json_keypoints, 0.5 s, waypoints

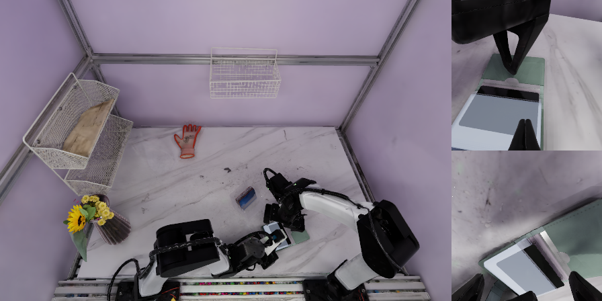R 210 -149 42, -4 6 -100, -25 -97 -5, 86. L 147 -133 25, 41 -81 -43, -89 -45 0, 0. Camera -114 67 889, 63 -2 -78, -1 -100 1
{"right": {"points": [214.3, -155.8, 161.4, 223.3, -97.5, 44.3, 196.8, -199.9, 39.1]}, "left": {"points": [98.4, -35.5, 76.4, 138.1, -137.1, 25.4, 155.9, -128.2, 25.3]}}

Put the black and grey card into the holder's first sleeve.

{"right": {"points": [219.0, -145.5, 154.8, 198.8, -95.0, 37.7, 230.1, -184.7, 32.3]}, "left": {"points": [98.4, -34.2, 72.0, 137.0, -134.0, 16.9, 154.9, -125.2, 17.0]}}
